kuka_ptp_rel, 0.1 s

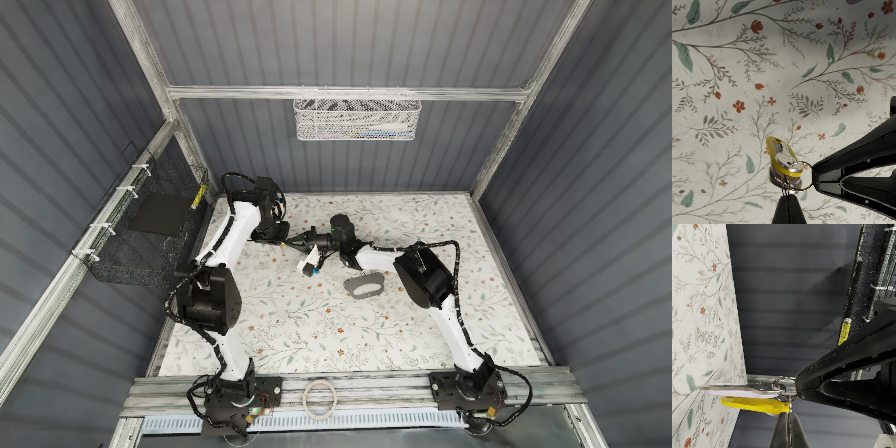R joints 41 138 95 38 -45 -97, 393 198 149, 6 100 -7, -3 7 100, 1. L joints -9 105 98 -70 5 1, 385 230 166, 19 -12 -97, -19 -98 8, 2. Camera -119 67 876, 63 -2 -78, -3 -100 1

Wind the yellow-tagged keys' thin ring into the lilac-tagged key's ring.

R: PTP_REL {A1 0.04, A2 0.26, A3 -0.30, A4 1.29, A5 0.21, A6 4.11}
R: GRIP(0.0)
L: GRIP(0.0)
